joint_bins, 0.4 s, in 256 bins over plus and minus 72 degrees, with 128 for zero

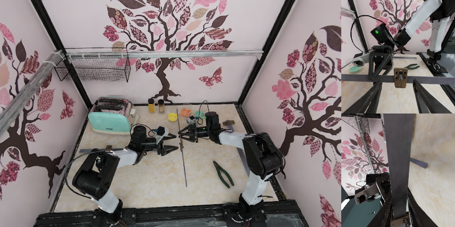R joints 19 106 59 15 -67 62, 347 -21 165, 1 98 -20, -3 -20 -98, 27. L joints -24 93 38 47 62 5, 282 18 192, 7 -99 -8, -100 -8 2, 60. Camera -147 64 889, 67 -3 -74, -3 -100 2

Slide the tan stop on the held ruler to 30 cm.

128 128 128 128 128 128 0 124 131 131 130 126 126 172
